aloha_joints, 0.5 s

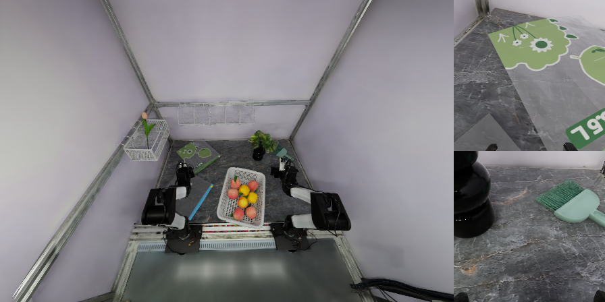R joints -1 80 24 31 2 -2, 377 -320 105, 90 -6 -43, -4 -100 6, 91. L joints 1 87 24 38 -12 -8, 384 343 91, 88 22 -42, 26 -96 6, 43. Camera -115 66 884, 64 -2 -77, -2 -100 0
[0.012, 1.510, 0.411, 0.666, -0.212, -0.147, 0.47, -0.025, 1.401, 0.412, 0.542, 0.026, -0.042, 1.00]

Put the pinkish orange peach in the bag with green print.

[-0.160, 1.454, 0.476, 0.455, -0.375, -0.648, 0.33, 0.060, 1.049, 0.591, -0.228, -0.073, -0.191, 1.00]
